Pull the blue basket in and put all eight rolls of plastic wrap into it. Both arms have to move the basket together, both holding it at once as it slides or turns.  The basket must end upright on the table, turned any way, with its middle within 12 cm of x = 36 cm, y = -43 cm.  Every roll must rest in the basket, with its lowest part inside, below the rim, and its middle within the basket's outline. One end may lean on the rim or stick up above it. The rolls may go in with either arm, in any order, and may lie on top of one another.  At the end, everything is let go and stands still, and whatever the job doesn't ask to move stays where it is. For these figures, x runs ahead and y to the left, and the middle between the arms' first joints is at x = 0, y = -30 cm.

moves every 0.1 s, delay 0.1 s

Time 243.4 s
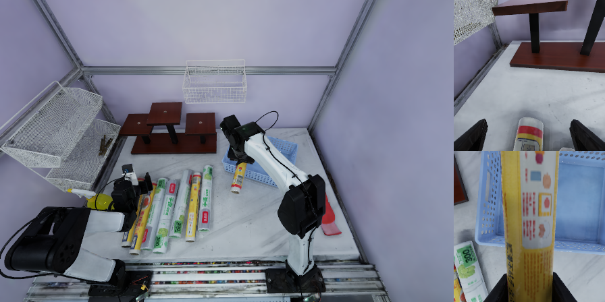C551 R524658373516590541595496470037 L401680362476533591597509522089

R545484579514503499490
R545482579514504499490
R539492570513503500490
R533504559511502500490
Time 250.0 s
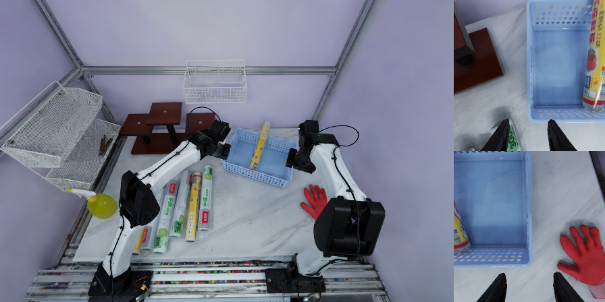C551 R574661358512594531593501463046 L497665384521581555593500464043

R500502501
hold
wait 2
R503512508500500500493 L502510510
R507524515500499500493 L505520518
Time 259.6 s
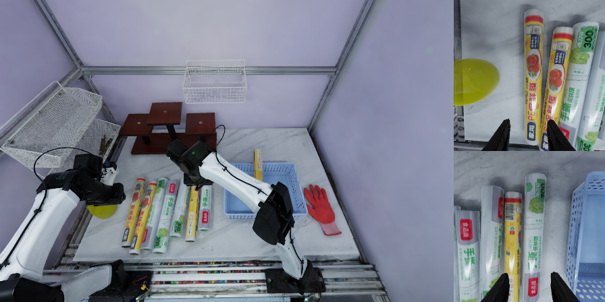C551 R477661343498594533600501503041 L400665326497596528600500510041

R503502502500504498500 L499490509505500500500
R502502502 L499494507504499500500
L499496506503499500500
L499497504
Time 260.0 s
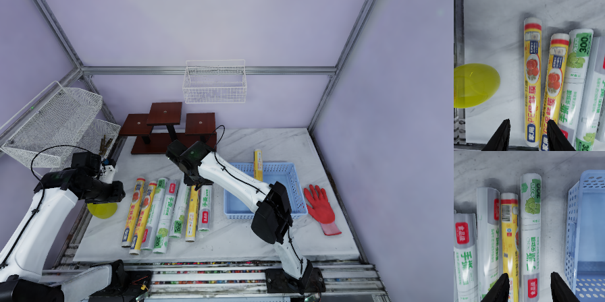C551 R478661343501594533600499499041 L400663328497595531600500509041

L499498503
L499499502
hold
hold
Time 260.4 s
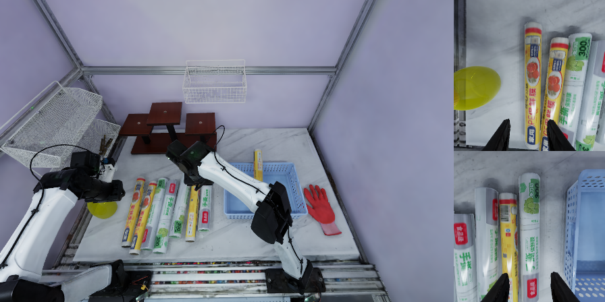C551 R478661343501594533600499499041 L400662329497595532600500510041

hold
hold
R501513498498499500518 L502513496500500500512
R501525495496499500518 L503526493501500500512
R502545492494499500509 L505547487502499500507
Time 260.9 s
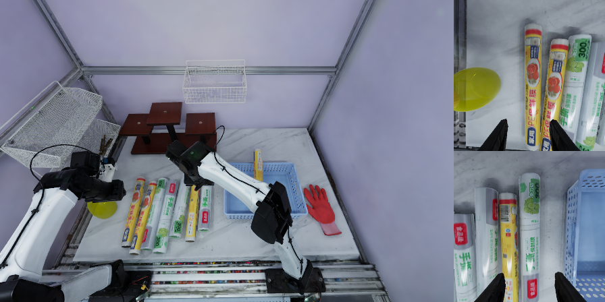C551 R479665343503595532600497499058 L400665329497594533600500510053

R501554490492499502500 L507559483
R497549496495499505500 L505555494504499500500
R493539504498500507500 L503547507506500501500
R491526510501500508500 L500533516507500501500
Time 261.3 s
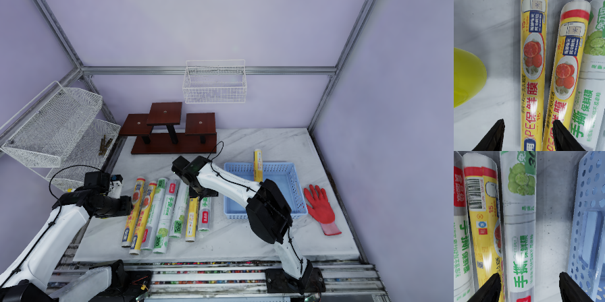C551 R481683339506597524600493500058 L401683323497595531599499511053

R492521511501500507500 L500527517505500501500
R494521508500499505500 L500522515503500501500
R497523506499499503500 L500521511
R500524504498498501500 L500521507
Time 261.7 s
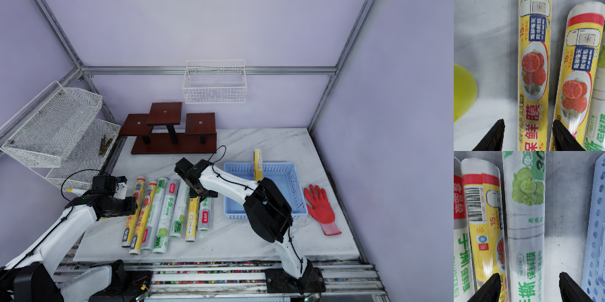C551 R479687342502596527600499498058 L401690328497594535599499511053

R503524504498498501500 L499521504
R503524504498498501500 L499522503
R502524504498498501500 L500523503
R500519503498498501500 L501518501
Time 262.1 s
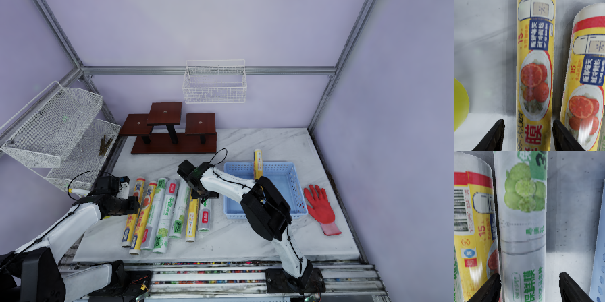C551 R480693344502596527600499498058 L401695330497593536599499511053

R500514500498498501500 L501513499
R501510498497498501500 L501508497
R501507498497498501500 L501508494
R502507498497498500500 L502509492
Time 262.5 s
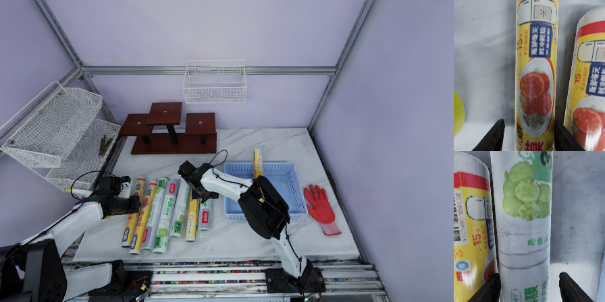C551 R480695345501596527600499499058 L400696332497593537599499511053

R502507498 L502509491
R502506497 L501507493
R502505497 L500504496
R501504498 L500502498
